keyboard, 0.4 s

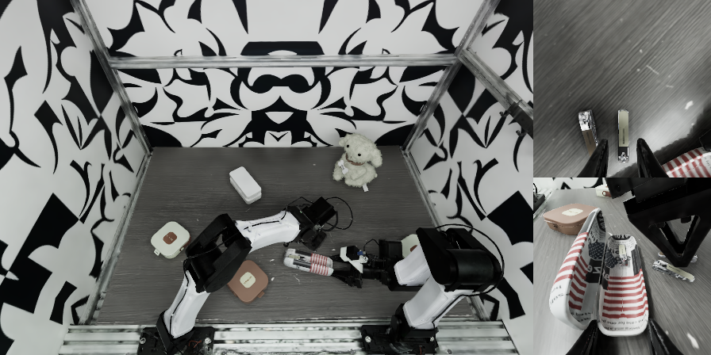R 219 868 332, -91 35 24, 26 1 97, 43. L 156 844 420, 29 91 30, 73 0 -69, 23. Camera 885, 1 78 63, 100 -1 0

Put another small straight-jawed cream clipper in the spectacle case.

R> x43 L> f12 w1
